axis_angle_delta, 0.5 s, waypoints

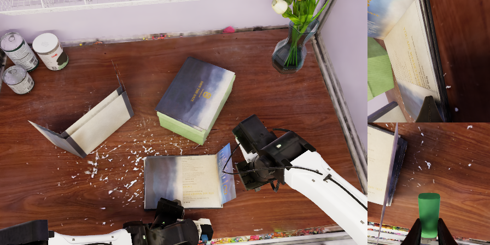R 228 -170 106, 13 1 -99, 36 -93 4, 23. L 170 30 26, 66 -24 -71, -68 21 -70, 0. Camera 9 -6 874, 43 2 -90, 1 -100 -2

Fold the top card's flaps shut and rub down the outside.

right position: 0.7 6.0 0.3; rotation: 0.25 -0.65 -0.72 0.9; gripper: 0.0
left position: -0.1 0.8 -0.2; rotation: 0.81 -0.23 0.54 1.8
